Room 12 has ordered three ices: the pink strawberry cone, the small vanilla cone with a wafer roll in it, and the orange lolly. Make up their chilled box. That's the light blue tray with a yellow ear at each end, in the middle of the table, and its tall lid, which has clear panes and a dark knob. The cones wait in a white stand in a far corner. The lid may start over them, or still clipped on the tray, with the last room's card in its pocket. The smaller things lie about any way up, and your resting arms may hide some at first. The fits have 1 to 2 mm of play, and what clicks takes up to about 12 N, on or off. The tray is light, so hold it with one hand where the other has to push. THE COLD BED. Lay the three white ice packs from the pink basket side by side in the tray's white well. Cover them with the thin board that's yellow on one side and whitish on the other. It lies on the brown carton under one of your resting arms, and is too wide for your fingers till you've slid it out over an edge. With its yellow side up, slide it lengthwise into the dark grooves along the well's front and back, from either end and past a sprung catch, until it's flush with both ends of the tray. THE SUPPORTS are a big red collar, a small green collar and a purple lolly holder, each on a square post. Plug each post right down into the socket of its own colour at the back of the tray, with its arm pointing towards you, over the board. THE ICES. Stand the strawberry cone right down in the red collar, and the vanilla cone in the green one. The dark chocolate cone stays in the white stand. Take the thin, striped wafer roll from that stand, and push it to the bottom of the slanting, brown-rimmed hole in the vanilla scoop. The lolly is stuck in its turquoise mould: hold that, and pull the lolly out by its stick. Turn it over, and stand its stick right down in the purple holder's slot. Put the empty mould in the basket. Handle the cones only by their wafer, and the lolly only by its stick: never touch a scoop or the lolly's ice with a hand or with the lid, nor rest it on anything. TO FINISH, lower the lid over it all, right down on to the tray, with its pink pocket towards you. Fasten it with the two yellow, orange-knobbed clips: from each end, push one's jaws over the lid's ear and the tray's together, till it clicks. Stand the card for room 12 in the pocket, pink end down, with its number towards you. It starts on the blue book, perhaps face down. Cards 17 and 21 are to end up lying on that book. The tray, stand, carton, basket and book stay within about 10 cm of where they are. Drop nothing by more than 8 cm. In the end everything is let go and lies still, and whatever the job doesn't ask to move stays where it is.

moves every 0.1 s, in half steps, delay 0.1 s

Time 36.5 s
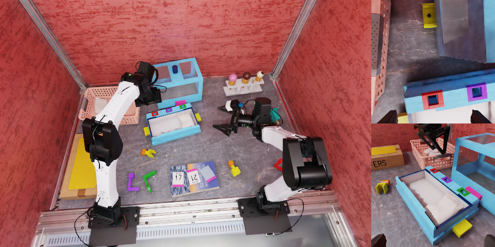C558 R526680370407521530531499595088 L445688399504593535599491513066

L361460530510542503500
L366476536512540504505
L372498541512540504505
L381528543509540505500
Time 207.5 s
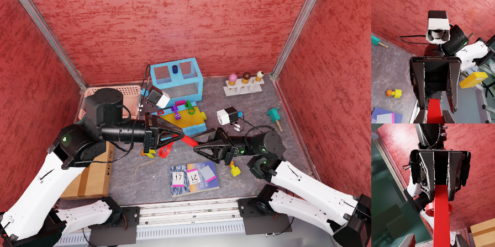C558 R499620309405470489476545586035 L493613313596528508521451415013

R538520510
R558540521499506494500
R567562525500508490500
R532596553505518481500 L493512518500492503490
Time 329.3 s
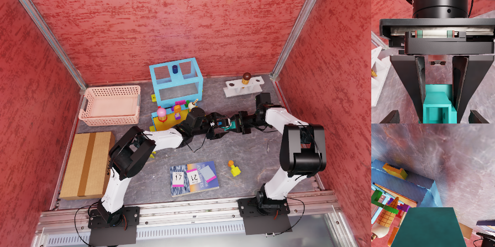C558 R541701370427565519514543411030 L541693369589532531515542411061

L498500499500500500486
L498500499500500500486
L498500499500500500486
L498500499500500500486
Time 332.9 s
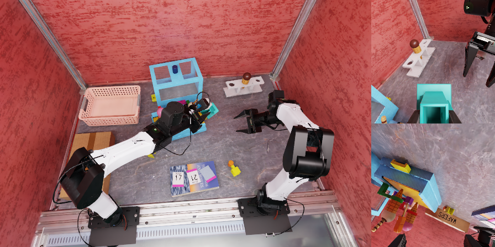C558 R550693368427565520514543411052 L510657367572528564560523423023

L345420530472444488490
L345416527476446486490
L342414522478446485490
L336428523477448487490
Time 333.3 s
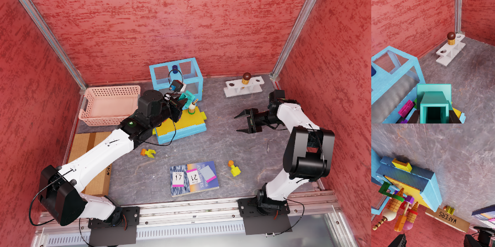C558 R550693368427565520514543411052 L487644373554531578580510441023

L336440525476448488490
L335460527475450490490
L336474525472452490490
L340498524471454492490
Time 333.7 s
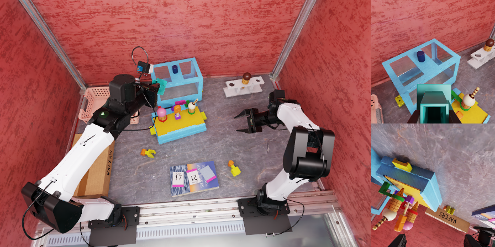C558 R550693368427565520514543411052 L460635380532538587594499466023

L348512524469458493490
L364546535467464497490
L373572544463468498490
L394596549460474499490
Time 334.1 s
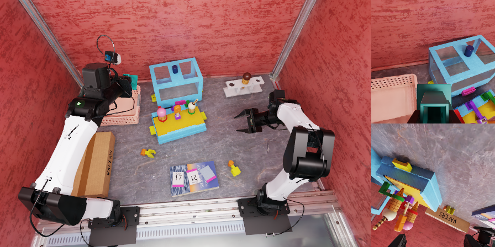C558 R550693368427565520514543411052 L434637387510549587599495491023

L409600550462480500490
L427604549463486501490
L438606553466490501490
L451614548468494502490
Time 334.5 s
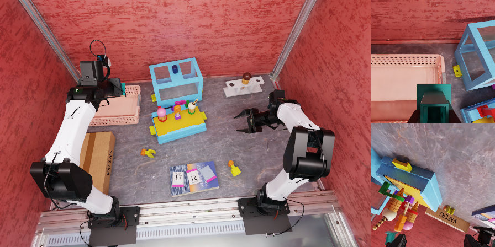C558 R550693368427565520514543411052 L419656396499567575600495505023

L462620544469498503490
L475624541469502503490
L481622543471504505490
L488622541471506505490
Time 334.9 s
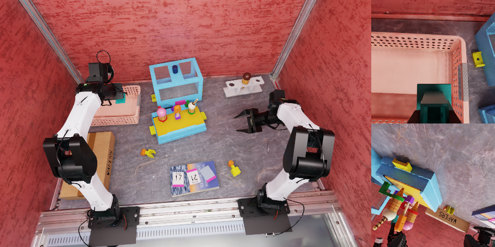C558 R550693368427565520514543411052 L415677403497579561600496509023

L493624538469508503490
L498614532475508503490
L503604525480510502490
L502580517489508501490
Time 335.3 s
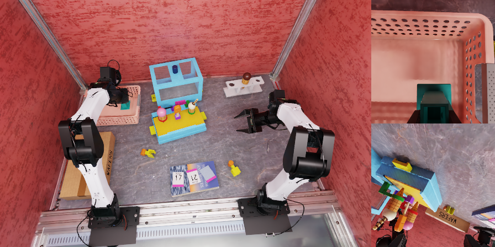C558 R550693368427565520514543411052 L414698408498588548600498507023

L502558520496506502490
L501540521
L501538518502506501490
L500530513
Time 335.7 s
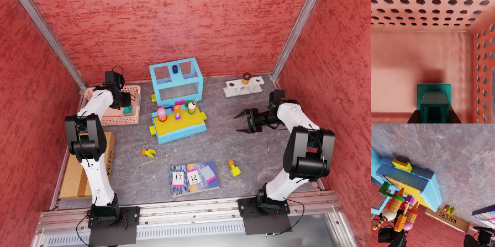C558 R550693368427565520514543411052 L414705410498588547600499507023

L502524507
L502518501
L503516500
L501516498497504500525
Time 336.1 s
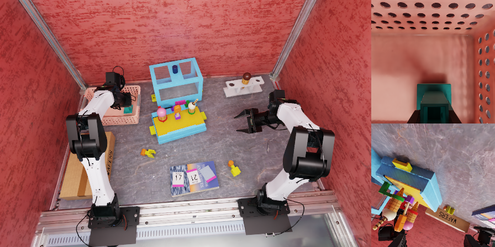C558 R550693368427565520514543411052 L414706411498588548600499507023

L501516498497504500525
L502516497497504500518
L501516496
L502512494
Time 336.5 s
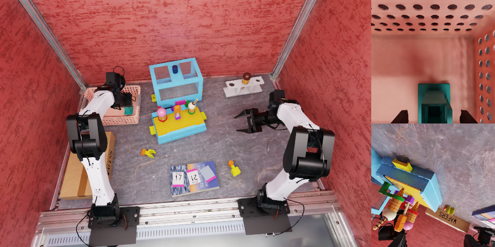C558 R550693368427565520514543411052 L414707412498588548600499505046

L501508496
L500504497
hold
hold
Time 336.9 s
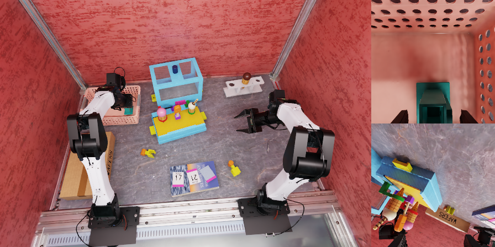C558 R550693368427565520514543411052 L415708411499588547600499504046

hold
L500480497
L500458497
L500428497
L499396502504500501500
L518368507518502499500
L536354503528504500500
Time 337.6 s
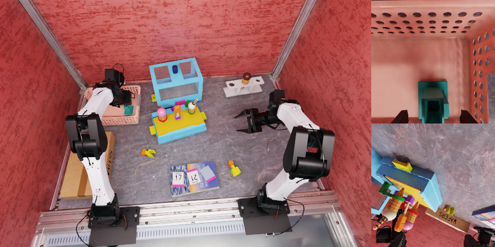C558 R550693368427565520514543411052 L415700412499588548600499504046

L567346505537506499500
L593336515544506499500
L615352526545506498500
L619370531544502497500
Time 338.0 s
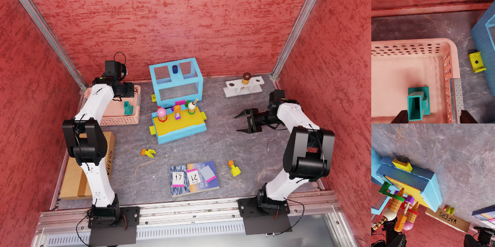C558 R550693368427565520514543411052 L428682414504579561600498497046

L618382538544498497500
L617376542548496495500
L624378550552494496500
L628392551553494494500
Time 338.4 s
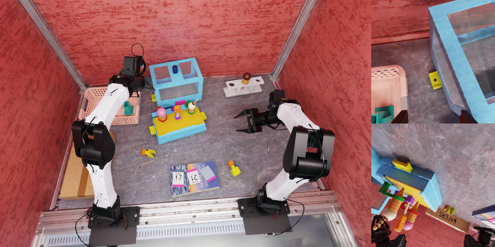C558 R550693368427565520514543411052 L450671418509568572599498490046

L630422555553494494505
L632452556555494492505
L605484551555494492500
L581500546556494491500
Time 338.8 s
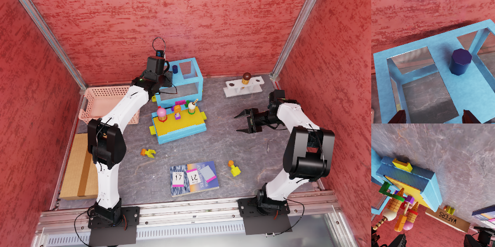C558 R550693368427565520514543411052 L472668423513554583599499486051

L539504534549492490500
L513492531543490491500
L498466524536490493500
L496452517528492494500
